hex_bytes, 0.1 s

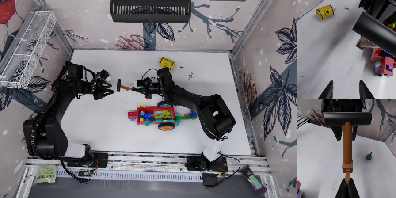R -82 746 437, -96 26 11, 4 -28 96, 6. L -202 737 435, 75 59 30, 39 -4 -92, 37. Camera 908, -1 89 45, 100 1 0

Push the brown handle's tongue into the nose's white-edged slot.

8187F680180F8157FDFFF82680B8227B28398A2987
